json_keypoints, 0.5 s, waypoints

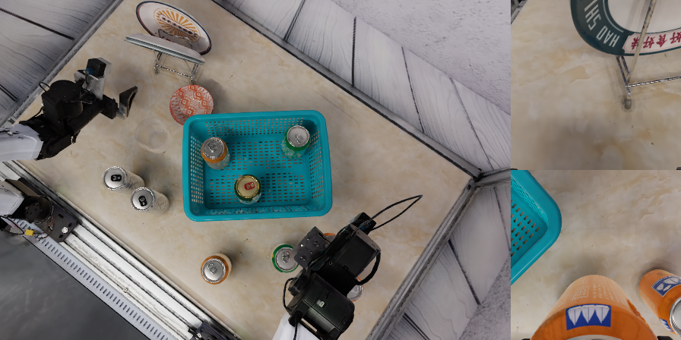R 341 -322 214, 35 -3 -93, -10 -100 0, 66. L 382 336 85, 87 13 -48, 11 -99 -6, 88. Camera 277 -188 960, 15 11 -98, 59 -81 0
{"right": {"points": [298.2, -318.1, 325.8, 345.0, -279.5, 213.7, 336.5, -364.8, 213.6]}, "left": {"points": [278.3, 320.5, 142.5, 388.3, 282.1, 81.3, 376.1, 389.4, 87.7]}}

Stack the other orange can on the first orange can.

{"right": {"points": [269.3, -345.3, 342.6, 324.7, -319.0, 233.6, 312.9, -388.7, 233.7]}, "left": {"points": [278.3, 320.5, 142.6, 388.3, 282.1, 81.4, 376.2, 389.4, 87.9]}}
